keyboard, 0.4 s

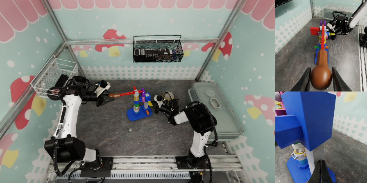R 93 758 499, -88 8 47, 47 0 88, 0. L -158 572 420, 82 47 32, 37 -1 -93, 38. Camera 883, 0 78 63, 100 0 0

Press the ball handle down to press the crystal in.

L> x6
